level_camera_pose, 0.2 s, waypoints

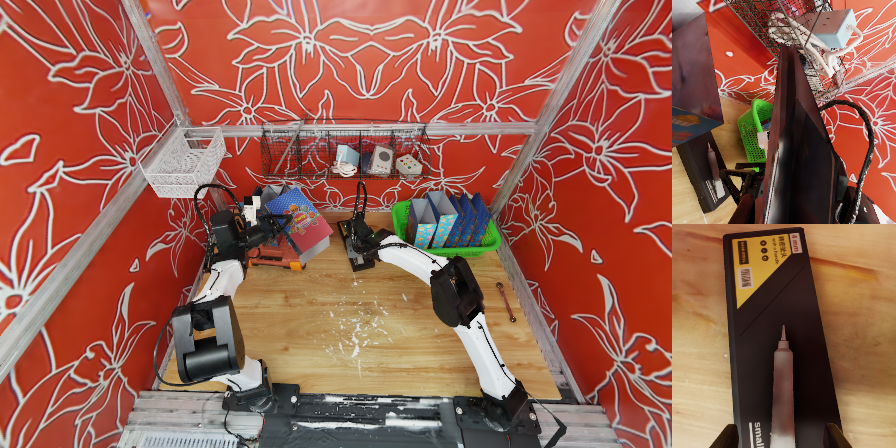R 64 804 624, -6 78 62, 99 -1 12, 50. L -159 605 571, 76 9 64, 38 -86 -33, 30. Camera 881, -2 74 67, 100 2 0
R516701406494578562599499512050 L460651393576509564538414467030

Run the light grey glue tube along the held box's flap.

R515706409492576564599501512050 L460651392576510564539414468027
